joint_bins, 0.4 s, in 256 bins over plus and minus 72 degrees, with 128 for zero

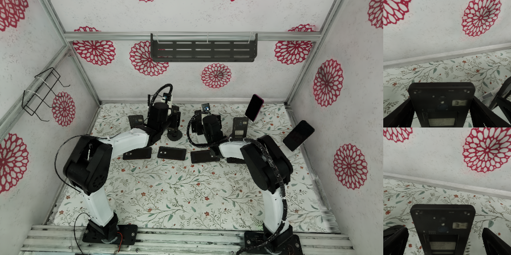R joints 33 117 67 30 17 6, 499 -36 141, 92 25 -30, 26 -96 1, 92. L joints -26 104 66 12 -15 -5, 493 115 181, 90 -15 -42, -18 -98 -3, 70. Camera -148 -35 867, 63 5 -78, 6 -100 -2

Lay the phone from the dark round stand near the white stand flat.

132 99 98 117 126 143 255 122 116 128 95 136 143 78
